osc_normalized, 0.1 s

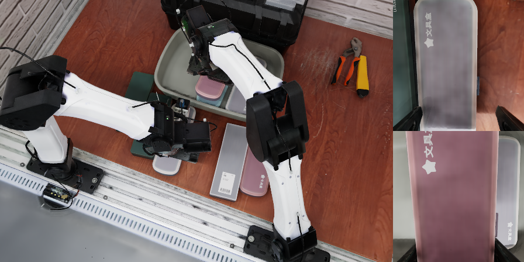R 378 11 99, 32 -2 -95, -3 -100 2, 74. L 163 46 38, 33 4 -94, 8 -100 -1, 87. Camera -142 -123 898, 38 14 -91, 35 -94 0

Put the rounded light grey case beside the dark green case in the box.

[0.017, 0.008, -0.049, 0.000, -0.004, -0.004, -0.44, -0.006, 0.045, -0.005, 0.000, 0.000, 0.000, -0.99]
